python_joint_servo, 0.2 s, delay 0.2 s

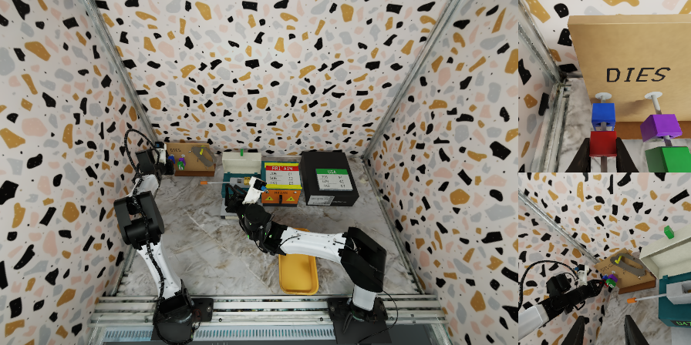R joints 63 108 72 37 36 45, 333 139 286, 89 46 2, 34 -61 -72, 36. L joints 21 124 93 -4 19 12, 581 469 136, 84 -2 -54, -2 -100 1, 22. Camera -100 59 905, 63 -2 -78, -1 -100 2
right.servo_j([1.098, 1.880, 1.260, 0.649, 0.625, 0.784])
right.gripper.move(0.036)
left.servo_j([0.359, 2.163, 1.626, -0.066, 0.323, 0.208])
left.gripper.move(0.022)

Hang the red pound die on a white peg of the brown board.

left.servo_j([0.355, 2.166, 1.634, -0.074, 0.306, 0.208])
left.gripper.move(0.038)
